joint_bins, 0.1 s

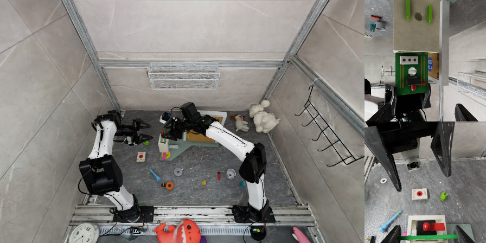R joints 44 118 113 -33 -35 -25, 336 150 271, 6 86 -51, 100 -7 1, 59. L joints 14 97 88 -79 64 -92, 337 233 271, 24 -87 -42, 97 26 1, 69. Camera -120 63 901, 64 0 -77, 0 -100 0

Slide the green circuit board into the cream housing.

128 128 127 128 128 128 49 128 128 128 128 128 128 188
